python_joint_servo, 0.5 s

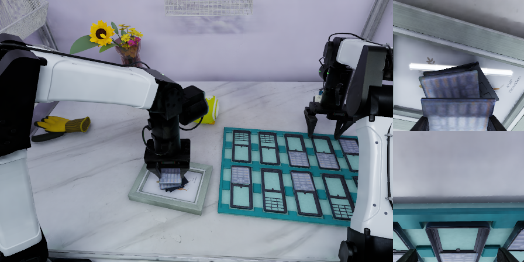R joints -9 142 125 -90 1 -4, 403 -375 39, -30 3 -95, -9 -100 0, 69. L joints -46 108 77 -60 0 -49, 232 62 57, -2 2 -100, 6 -100 -2, 51. Camera -148 -32 558, 73 5 -68, 5 -100 -2
right.servo_j([-0.161, 2.478, 2.189, -1.576, 0.016, -0.074])
right.gripper.move(0.069)
left.servo_j([-0.799, 1.883, 1.341, -1.055, -0.006, -0.861])
left.gripper.move(0.051)

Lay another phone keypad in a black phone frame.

right.servo_j([-0.159, 2.461, 2.208, -1.603, 0.017, -0.071])
right.gripper.move(0.070)
left.servo_j([-0.805, 1.799, 1.380, -1.151, 0.001, -0.616])
left.gripper.move(0.047)
